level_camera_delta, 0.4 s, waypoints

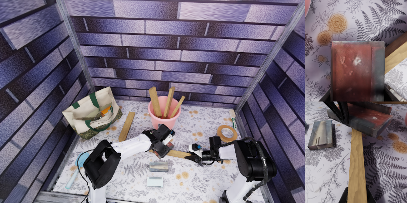R 211 858 385, -89 43 18, 20 0 98, 18. L 65 818 410, 31 91 27, 65 1 -76, 62. Camera 885, 0 71 70, 100 -1 0

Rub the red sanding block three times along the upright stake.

R501503499498501498482 L422507507498500501481
